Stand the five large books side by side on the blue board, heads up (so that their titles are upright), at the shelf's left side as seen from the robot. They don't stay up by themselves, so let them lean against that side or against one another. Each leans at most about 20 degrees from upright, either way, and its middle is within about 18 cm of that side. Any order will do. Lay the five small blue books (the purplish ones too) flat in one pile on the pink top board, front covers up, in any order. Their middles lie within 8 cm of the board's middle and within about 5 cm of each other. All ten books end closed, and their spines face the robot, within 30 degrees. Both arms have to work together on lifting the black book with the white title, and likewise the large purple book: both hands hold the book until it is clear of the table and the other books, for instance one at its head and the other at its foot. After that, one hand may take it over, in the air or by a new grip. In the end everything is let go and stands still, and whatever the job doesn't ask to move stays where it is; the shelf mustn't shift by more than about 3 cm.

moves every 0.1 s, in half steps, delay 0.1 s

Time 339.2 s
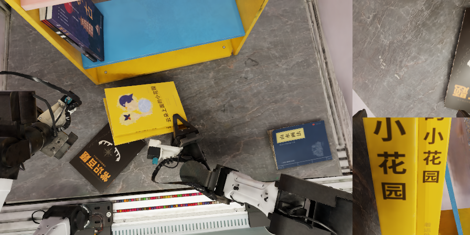C580 R498663278461519590528409531023 L420651269486593533580530448084

R455394509501528602490 L479494467506446476500
R455396511500528604490 L480494469506446476495
R458398512500526604490 L482496469506446478495
R461402512497526602490 L482496469506444478500
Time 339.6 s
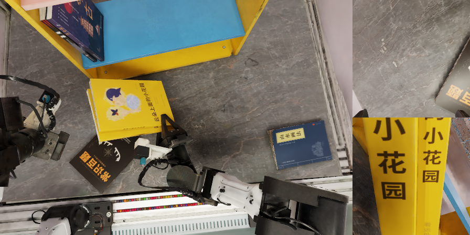C580 R489658277462511592551420531023 L416649265484593532593525473080

R463404511497524602490 L482498469506444478500
R465408509497524600490 L480498471506444476500
R465412509497522600490 L482498471506446476500
R467416510496522596490 L482498471508446476500
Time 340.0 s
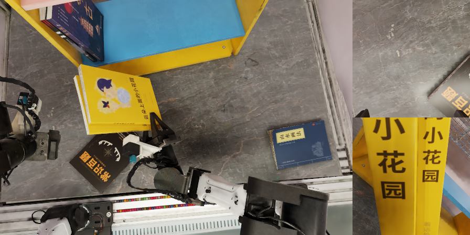C580 R481653277464504593572437530023 L411649262483594531598518500079

R469420510496522595490 L484496472508448478500
R483428509498520582490 L493498477505462483500
R487432509497518578490 L496498480505466483500
R491438508498516572490 L496500480505468485500
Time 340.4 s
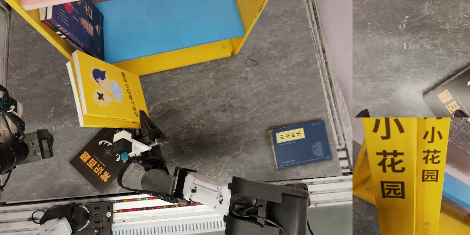C580 R476650278468500595584453528023 L409648260482594530597512520079

R493442507498516565490 L495498483504472487500
R491444506500514563490 L497498482504474487500
R493448503500512561490 L497500484504476487500
R491448504500512561490 L495498485504476487500
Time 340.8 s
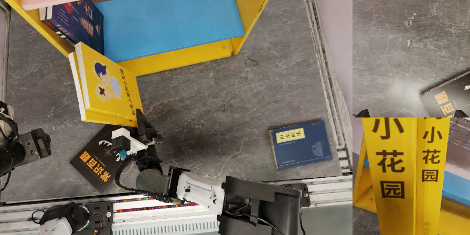C580 R473648279471497596590466526023 L407648258482594529593507535079

R491448504499512559490 L497496484504476487500
R491448504499512559490 L497496484504476487500
R493450503499512557490 L497496486504478489500
R498454502500510551490 L500494490504484491500
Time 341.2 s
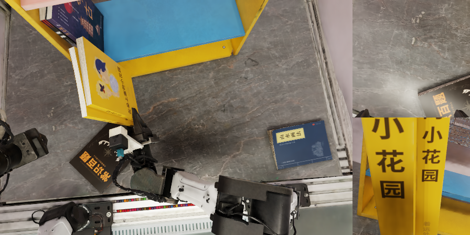C580 R470647279474495596594474524023 L405648257482594528589504545079

R504458501501510545490 L505494493505490493500
R506460501501508538490 L505494493503496495500
R506462501501508538490 L505494495503498495500
R504462499501508536490 L505496495
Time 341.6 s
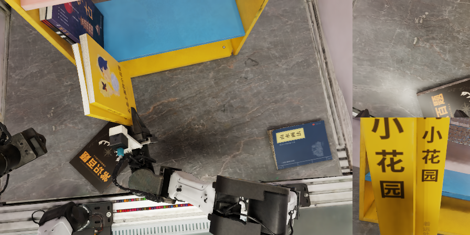C580 R470646279475495597595479523023 L405648256482594528587502549079

R504462499501508536490 L505496495
R504464499502506532490 L505496495
R506472501501504526490 L504498497
R506482501501502518490
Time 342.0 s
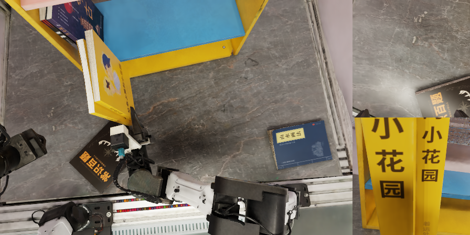C580 R470643279479492597597488520023 L405648256483594528587501549079

R502490502502500510490
R498494500
hold
R496502501
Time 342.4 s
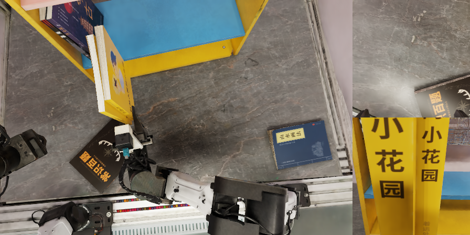C580 R471641279481490598598497519023 L406648255484594529587500549079

R496504501
R496504501501498494490
R496504501
R496502501
R496502501
R496502501
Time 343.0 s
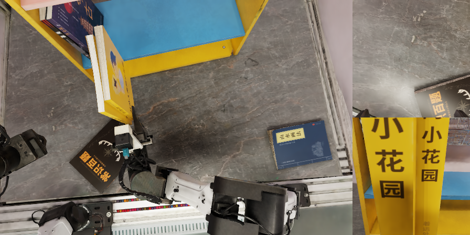C580 R471641279481490598598496519023 L406648255484594529587500549079

hold
hold
hold
hold
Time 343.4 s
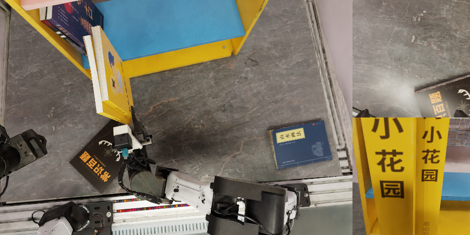C580 R470641279480490597598495520023 L406648255484594529587500549079

hold
hold
hold
hold
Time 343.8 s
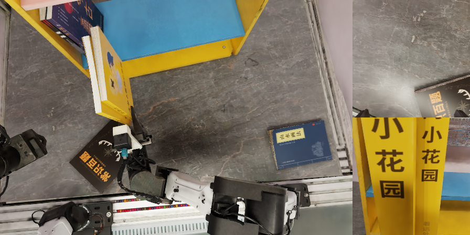C580 R470641279479490597598494520023 L406648255484594529587500549079

R498500513
R493498526498500500490
R490498533
R491500536
R493502538
R491504536
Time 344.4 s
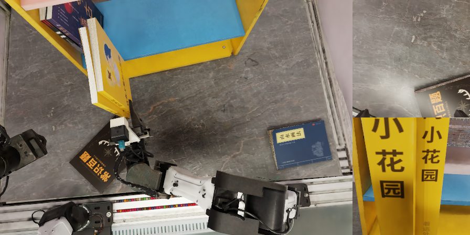C580 R469641284480491597598493520023 L406648255484594529587500549079

R490504541
R489500547
R487498560499500506490
R485498568499500506490
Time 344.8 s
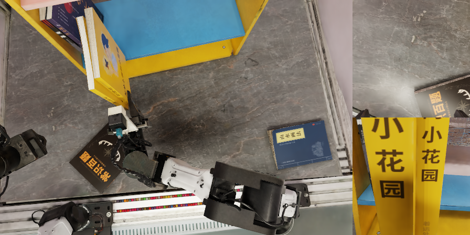C580 R467642291479491597598491520023 L406648255484594529587500549079

R484498574499500506490
R486498574499498506490
R484496572499498506490
R484494572500498508490
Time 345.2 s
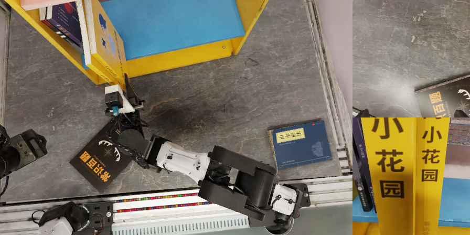C580 R465643305479492598598490520023 L406648255484594529587500549079

R482492573500498508490
R484490572500498508490
R486490574500500510490
R487488572502500510490
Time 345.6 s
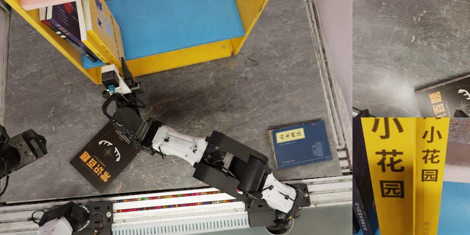C580 R462645317478494597597490521023 L406648255484594529587500549079

R491484549502500512490
R491486536503500507490
R488488531503502504490
R490488522505502503490
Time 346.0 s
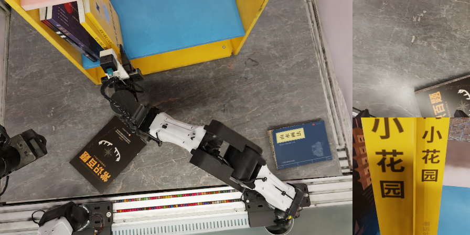C580 R460646324478494597597490521023 L406648256484594529587500549079

R483492509504502499490
R484496501506504497490
R482498500505504495490
R492498500504504497490
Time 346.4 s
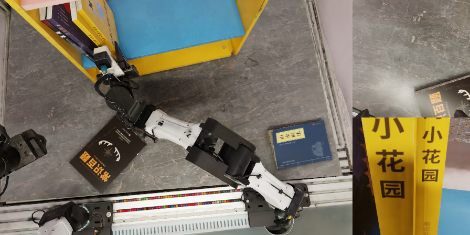C580 R456646326477493597597487522023 L406648256484594529587500549079

R495500495504504497490
R493506493501504496490
R490508492503504495490
R488514492503504495490
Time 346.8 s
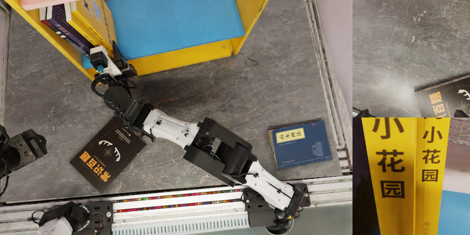C580 R455646327477492597596483521023 L406648256484594529587500549079

R488516490501504494490
R490516490
R492516491
R494516491
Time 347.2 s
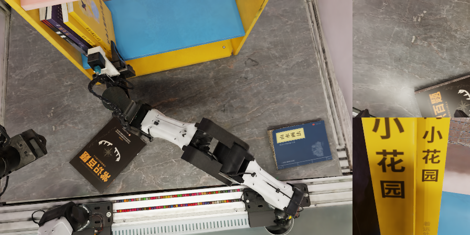C580 R454646327478491597596483520023 L406648256484594529587500549079

R494516491
R494516491
R494516491
R494516491
R494516491
R495516493
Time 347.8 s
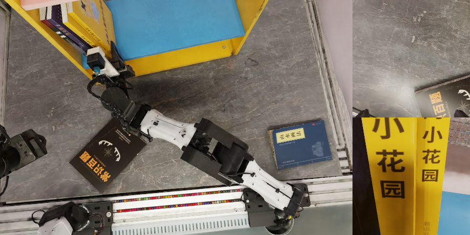C580 R454647326479491597597482519023 L406648256484594529587500549079

R497514496
R498512498
R498512498
R498512498
R498512498
R498512498
R498512498
R498512498
R498512498
R498510498
R498510498
R498510498
R500508500499498496514
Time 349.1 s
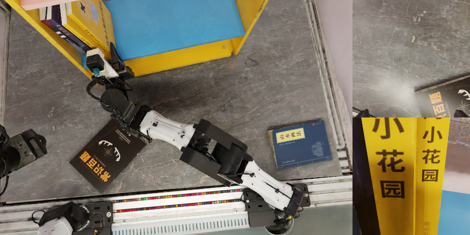C580 R454647326479491597597482519023 L406648256484594529587500549079

R502506500501498494510
R503506495501498494508
R507506495
R515506473
